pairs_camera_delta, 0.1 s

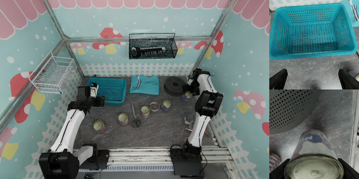R 450 40 954, 0 57 82, 98 15 -10, 74. L -261 66 794, 7 -7 100, 99 12 -6, 93. Camera 881, 1 -62 -79

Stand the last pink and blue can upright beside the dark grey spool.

R: position x=-5 y=+23 z=+20 rotation rx=-3.0 ry=-1.1 rz=-0.4 grip=-41 | L: position x=-10 y=+6 z=+0 rotation rx=-2.6 ry=-0.5 rz=-1.6 grip=+1
